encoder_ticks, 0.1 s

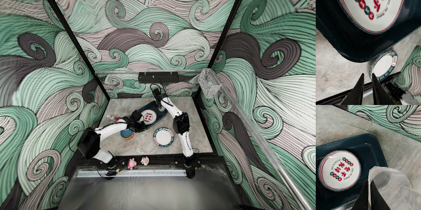R joints 27 127 124 -60 8 3, 482 -72 175, 48 8 -88, 35 -93 10, 7. L joints -36 90 59 -35 16 -60, 252 51 101, 13 -47 -88, 30 -82 48, 19. Camera -135 -70 894, 65 0 -76, -1 -100 -1
2357,3496,3461,1370,2142,2085,7,1634,3070,2714,1648,2233,1369,19

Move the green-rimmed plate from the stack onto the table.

2357,3494,3460,1374,2143,2087,0,1540,3014,2648,1741,2151,1196,20
